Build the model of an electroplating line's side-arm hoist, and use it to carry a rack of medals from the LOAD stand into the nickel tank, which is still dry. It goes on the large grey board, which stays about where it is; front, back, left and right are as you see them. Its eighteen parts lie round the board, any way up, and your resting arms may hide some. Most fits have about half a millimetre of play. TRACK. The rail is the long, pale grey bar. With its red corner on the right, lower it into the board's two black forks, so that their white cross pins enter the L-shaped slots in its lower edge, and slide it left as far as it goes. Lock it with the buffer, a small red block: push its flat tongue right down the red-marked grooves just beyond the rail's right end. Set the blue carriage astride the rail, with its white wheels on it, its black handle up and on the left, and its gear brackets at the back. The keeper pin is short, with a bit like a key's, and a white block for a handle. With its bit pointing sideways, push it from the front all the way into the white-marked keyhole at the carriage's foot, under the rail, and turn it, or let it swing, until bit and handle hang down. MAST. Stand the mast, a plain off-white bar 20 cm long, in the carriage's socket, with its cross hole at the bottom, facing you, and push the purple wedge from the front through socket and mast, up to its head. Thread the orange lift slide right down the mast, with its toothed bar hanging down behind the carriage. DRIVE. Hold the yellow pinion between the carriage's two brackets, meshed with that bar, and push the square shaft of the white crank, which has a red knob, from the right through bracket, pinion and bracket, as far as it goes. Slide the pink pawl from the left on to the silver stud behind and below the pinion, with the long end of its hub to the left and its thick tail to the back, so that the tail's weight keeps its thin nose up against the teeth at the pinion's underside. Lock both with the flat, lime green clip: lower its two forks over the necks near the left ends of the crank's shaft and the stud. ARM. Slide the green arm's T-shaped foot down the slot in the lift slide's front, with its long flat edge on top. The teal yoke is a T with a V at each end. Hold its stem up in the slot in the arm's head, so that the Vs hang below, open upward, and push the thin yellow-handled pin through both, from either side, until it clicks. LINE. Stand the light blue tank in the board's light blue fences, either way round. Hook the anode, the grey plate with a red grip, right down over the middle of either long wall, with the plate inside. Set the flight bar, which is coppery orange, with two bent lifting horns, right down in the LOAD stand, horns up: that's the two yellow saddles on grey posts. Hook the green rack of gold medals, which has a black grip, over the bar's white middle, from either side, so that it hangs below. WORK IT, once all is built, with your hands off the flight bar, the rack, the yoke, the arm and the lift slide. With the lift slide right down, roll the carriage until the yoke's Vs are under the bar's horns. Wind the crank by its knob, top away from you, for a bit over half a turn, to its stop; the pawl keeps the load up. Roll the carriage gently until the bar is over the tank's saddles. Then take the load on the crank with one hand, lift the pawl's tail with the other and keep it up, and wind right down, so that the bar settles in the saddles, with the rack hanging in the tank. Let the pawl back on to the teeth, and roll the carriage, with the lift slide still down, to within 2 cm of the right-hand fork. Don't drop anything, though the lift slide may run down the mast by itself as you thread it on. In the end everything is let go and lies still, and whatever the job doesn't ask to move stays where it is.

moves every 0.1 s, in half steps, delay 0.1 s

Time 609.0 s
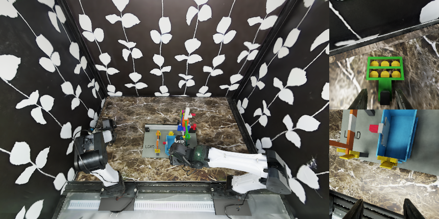C550 R513690318466588533594531515051 L390712355436574520530500595036

L502516502
L504516501
L504516501
L504514499
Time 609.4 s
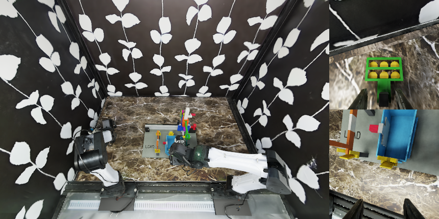C550 R513690318466588533594531515051 L390713356437575520531500595036

L502510500
hold
hold
hold
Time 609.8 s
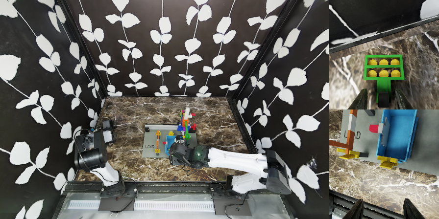C550 R513690318466588533594531515051 L390714356438575520531500595036

hold
L500500500500500500463
L500500500500498500463
L500500500500498500485
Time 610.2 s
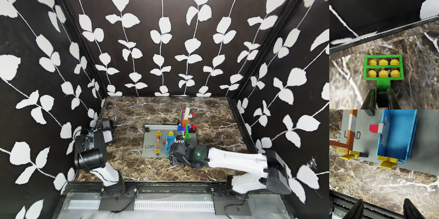C550 R513690318466588533594531515051 L390714356438575520531500595013

L500500500500498500489
L500500500500498500489
L500500500500500500489
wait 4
L500486500
L500474500
L507446505501500496490
L515420511503502493490
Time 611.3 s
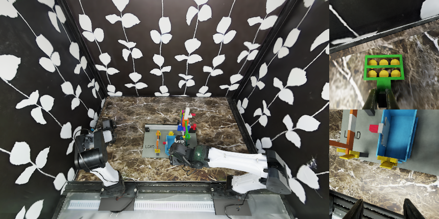C550 R513690318466588533594531515051 L390714355438576519531502595011

L538412525510504481490
L561422528514504470490
L567452518510506469490
L580472511507504464490
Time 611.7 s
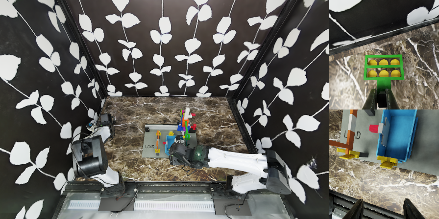C550 R513690318466588533594531515051 L394703359444580524532495595011

L588480510507504458490
L576478512510502463490
L583474513512500461490
L588474512512500459490
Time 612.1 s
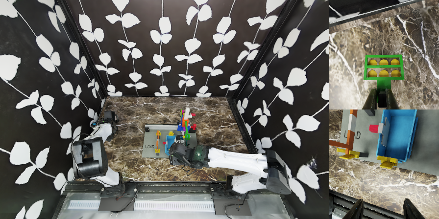C550 R513690318466588533594531515051 L405702360460588525533488594011

L578474512510500463490
L584472509508500461490
L589472505507498458490
L583470505506498462490
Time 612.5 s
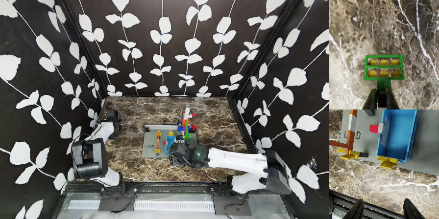C550 R513690318466588533594531515051 L417702361476594526530482594011

L588470499505496458490
L591468497503496456490
L581468497502496463490
L587466494499496459490
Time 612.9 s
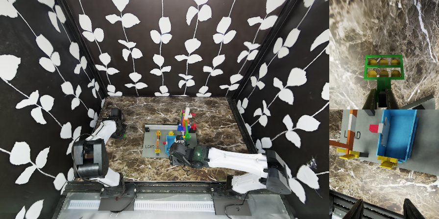C550 R513690318466588533594531515051 L429701361493597525525478594011

L592466490497494458490
L582466491498496462490
L586466483494496460490
L590464481491494457490
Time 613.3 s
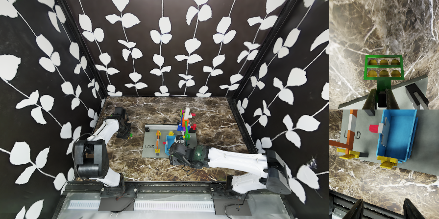C550 R513690318466588533594530515051 L440700360510597522519476595011

L582464482492494463490
L587464477489494459490
L590464472485492458490
L580464474486494464490
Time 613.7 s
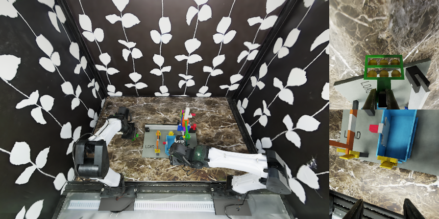C550 R513690318466588533594530515051 L451698357525595517512479597011

L586462471484494463490
L587464469479492461490
L578466471480494465490
L573472470481494467490
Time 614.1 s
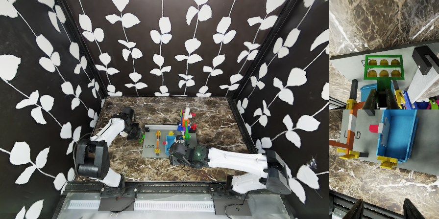C550 R513690318466588533594530515051 L463695354539592510507486599012

L566478473482494471490
L562482472482496473490
L552484476485496477490
L543490481488496482490
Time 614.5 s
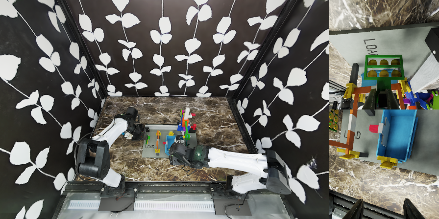C550 R513690318466588533594530515051 L471694351548588505504492600012

L537496482491498486490
L533500483491498488490
L531504481491500488490
L529504483491500488490
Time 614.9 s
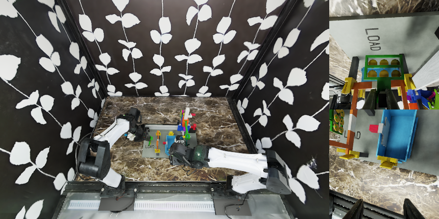C550 R513690318466588533594530515051 L475694350552586503502495600012

L529502483492500490490
L527502484492500490490
L521498485494500491490
L515496486494500491490
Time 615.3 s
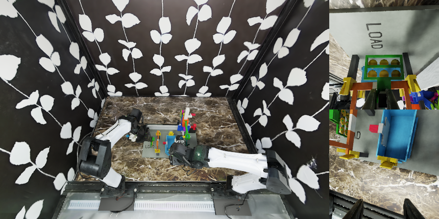C550 R513690318466588533594531515051 L478695349553585501502497600012

L514494487494500493490
L514494487494500493490
L512494487494502493490
L512494487496502493490
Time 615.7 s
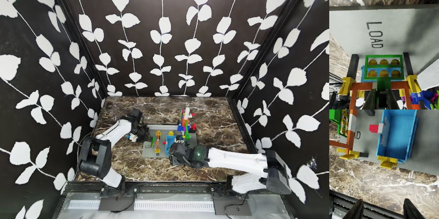C550 R513690318466588533594530515051 L478695349554584501501498600012

L510496488497502495490
L506498490
L503496495
L502496498
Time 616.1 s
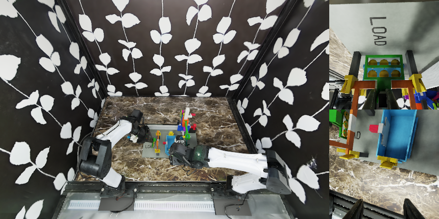C550 R513690318466588533594530515051 L480695347556583499502499600012

L500496498
hold
hold
hold
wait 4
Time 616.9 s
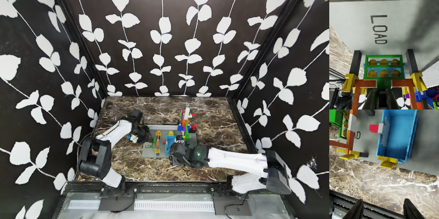C550 R513690318466588533594530515051 L480695347556583499502500600012

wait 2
L506502501
L512502499
L515502501
L515502505
L514502507500498500490
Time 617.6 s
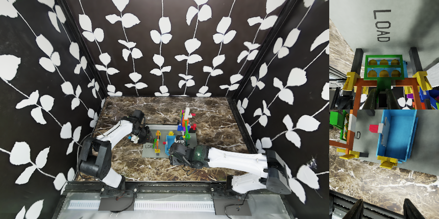C550 R513690318466588533594530515051 L482695346556583498503501600012

L516502509
L510502510
L507502513
L503504514
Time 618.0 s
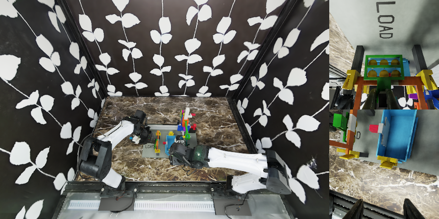C550 R513690318466588533594530515051 L483695345556583497503502600012

L503504514
L503504514
L503504514
L503504512
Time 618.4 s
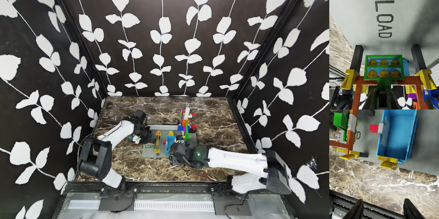C550 R513690318466588533594530515051 L484694346557582498502501600012

L500504510
L500502508
L499498506
L501496504
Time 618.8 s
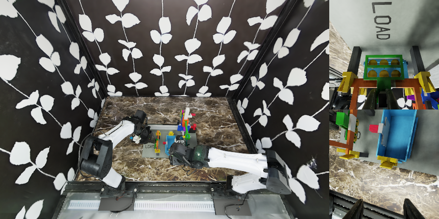C550 R513690318466588533594530515051 L484695346556583498502501600012

L501496504
hold
hold
hold
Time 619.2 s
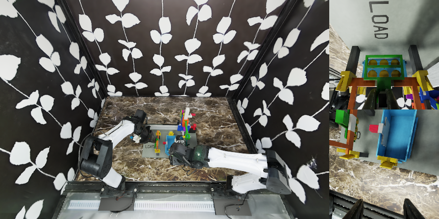C550 R513690318466588533594530515051 L484695347556583499502500600012

hold
L500506500
L500510500
L502514500
L504514499500500498490
L507514496499500494490
L509514492496500493490
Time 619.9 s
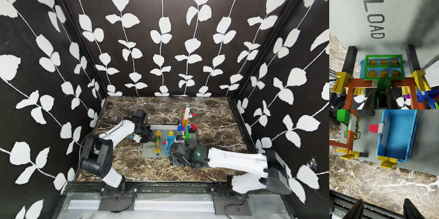C550 R513690318466588533594530515051 L484695348557582500502499600012

L508514488496500489490
L505514487495500487490
L503514487494500483490
L504512489494500483490
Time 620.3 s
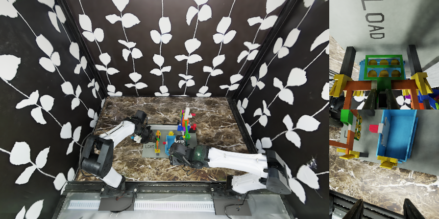C550 R513690318466588533594530515051 L485697348559581500502499600012

L500510492496500480490
L500510492496502480490
L502512489496502480490
L502514489498504480490
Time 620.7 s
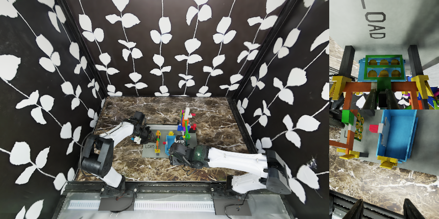C550 R513690318466588533594530515051 L485698348564576500500500600012

L501516487498504482490
L502516489498504482490
L502512489499504486490
L502510489498504490490
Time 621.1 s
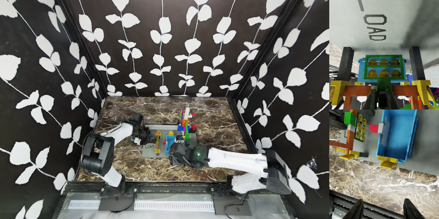C550 R513690318466588533594530515051 L485699348569572499501501600012

L502506489498504492490
L502506489498502492490
L499506488499502494490
L499506488497502495490
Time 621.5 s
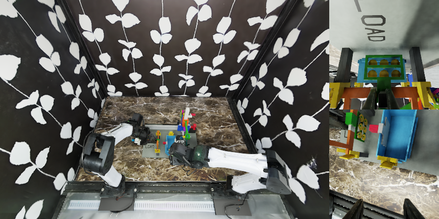C550 R513690318466588533594530515051 L485700348571571499501500600012

L500502490
L500502492
L500502492
L501502494
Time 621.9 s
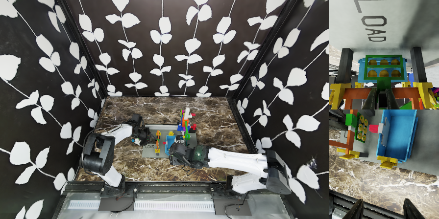C550 R513690318466588533594530515051 L485700348572569499502500600012

L501502494
L501502496
L501502496
L499502496
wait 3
L500500500
L498500502500498500490
L498500502500498500524
L498500502500498500524
L500498502500500500519
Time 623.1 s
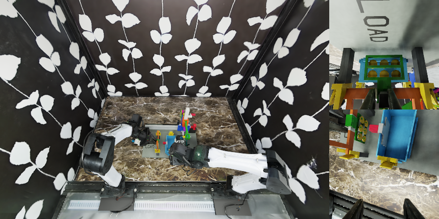C550 R513690318466588533594530515051 L485700347572569498502501600024

L501496506
L501496506
L502496508
L495490507
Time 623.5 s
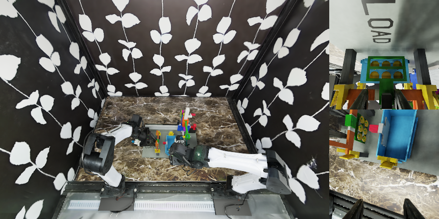C550 R513690318466588533594530515051 L485700347572569498502501600034

L489484506
L481474506
L473468508
L466458505
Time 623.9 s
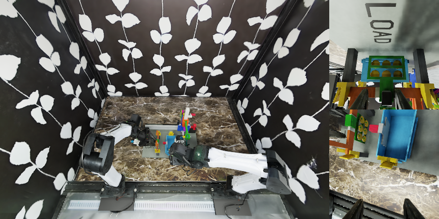C550 R513690318466588533594530515051 L484699347572569497501503600034

L462452502
L473458500506502499500
L487470497506504499500
L496482493
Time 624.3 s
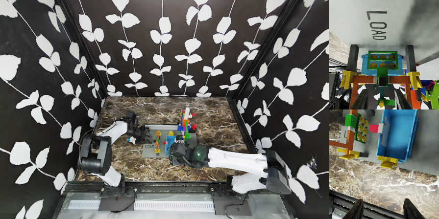C550 R513690318466588533594530515051 L479695348572569498500502600034

L498486498
L498484502
L499484504
L499486504
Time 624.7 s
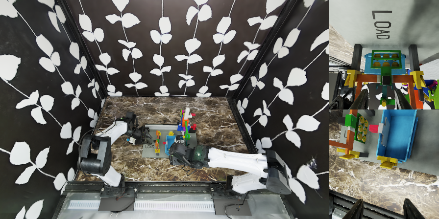C550 R513690318466588533594530515051 L478695347572569497502503600034

L499490504
L498496502
hold
hold
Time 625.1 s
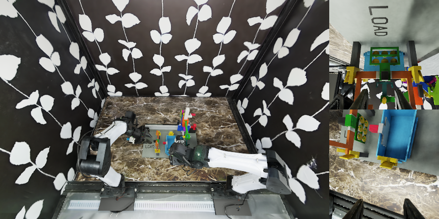C550 R513690318466588533594530515051 L478693347573569498502500600034

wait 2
L492492502
L482484502
L461464500
L446450495
L450448494506510501500
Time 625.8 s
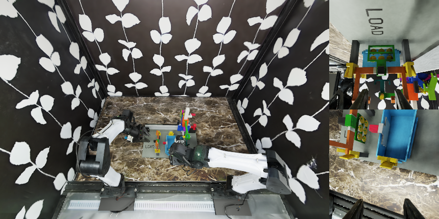C550 R513690318466588533594530515051 L474689349573569501500499600034

L461452492514520499500
L486472493522530499500
L502486500530536498500
L511498506535538499500
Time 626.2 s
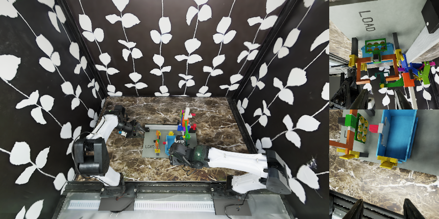C550 R513690318466588533594530515051 L468681352573568503507488599034

L516502515536538498500
L519504521538538498500
L520504524542538497500
L524504527544538497500
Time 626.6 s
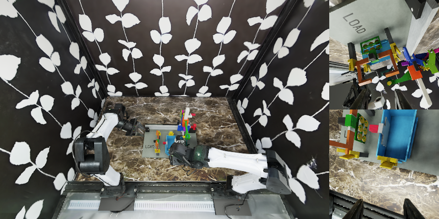C550 R513690318466588533594530515051 L469679354574567503523470593034

L523502530547538498500
L526502533549538498500
L526502533549538498500
L526502533549538498500
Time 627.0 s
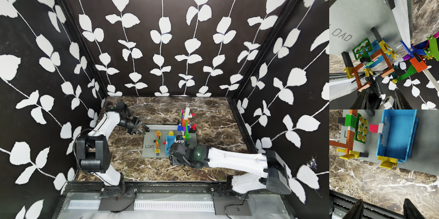C550 R513690318466588533594530515051 L472678357576565505538451578034

L526502533549538498500
L526502533551536497500
L528502533551536497500
L530502532551536497500
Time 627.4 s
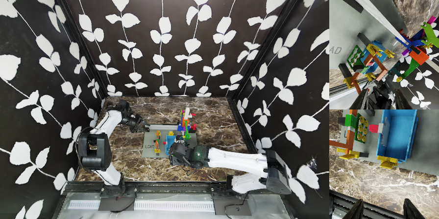C550 R513690318466588533594530515051 L475677360577563506549435559034

L530500534551536499500
L530500534553536499500
L530498534553536499500
L532498534553536497500
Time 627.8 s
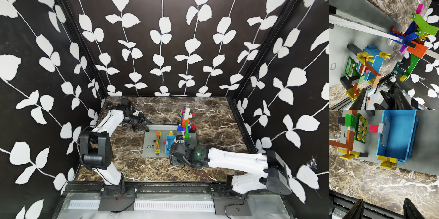C550 R513690318466588533594530515051 L478676364579561507556424534034

L534498534553536497500
L534498534554536496500
L534498534554536496500
L534498534556536496500
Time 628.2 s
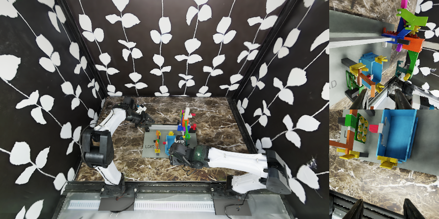C550 R513690318466588533594530515051 L482675367580559508559419507034

L536496533556536496500
L537496531557534498500
L538494533556534496500
L539494530556534496500
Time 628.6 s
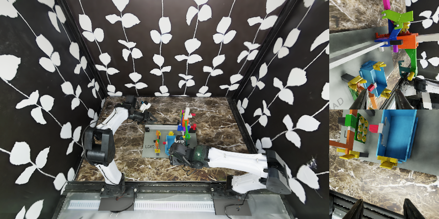C550 R513690318466588533594530515051 L486673370582556509556420478034

L538496533558534496500
L539498530558534496500
L541496530558534496500
L543496530558534496500
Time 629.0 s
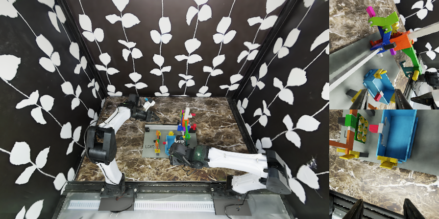C550 R513690318466588533594530515051 L490672372584553509550428452034

L543494528558534496500
L542496526558534496500
L544498525558534494500
L544500523560532493500
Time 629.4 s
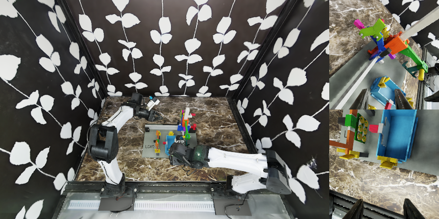C550 R513690318466588533594530515051 L495671375586550508540442429034

L546502523560532493500
L547504520560532493500
L549508520558534494500
L551512518558534494500
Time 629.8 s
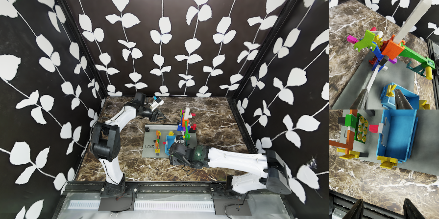C550 R513690318466588533594530515051 L501671376588546507527462412034

L553512517559534491500
L556524512559534491500
L557532510556532492500
L547530508543526493500
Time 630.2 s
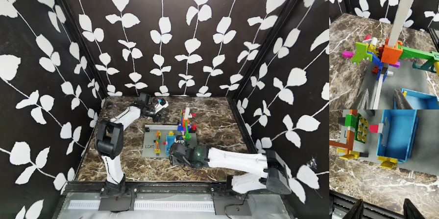C550 R513690318466588533594530515051 L507673377590543504512484402034

L536536505530518496500
L527536502520512496500
L525540501512510497500
L522546497508510498500
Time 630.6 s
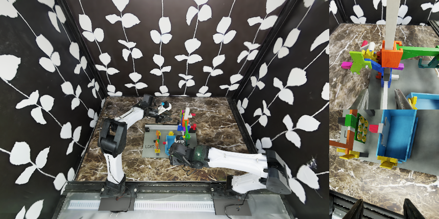C550 R513690318466588533594530515051 L511675377591541503504498400034

L520546496504508499500
L519542494504508499500
L519540494504506499500
L519542494504506499500
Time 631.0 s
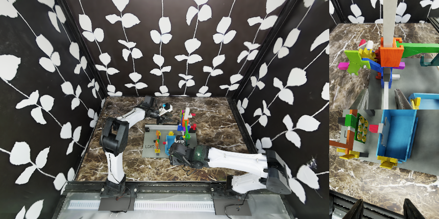C550 R513690318466588533594530515051 L513678377591541501502500400034

L517542494502506500500
L513538495
L511532496
L511528496
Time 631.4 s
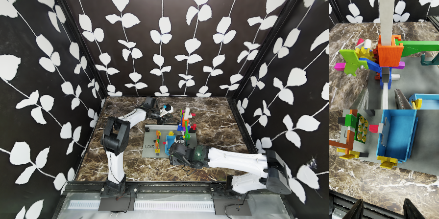C550 R513690318466588533594530515051 L514680377591541500500500400034

L511528496
L511528496
L509524496
L506514499
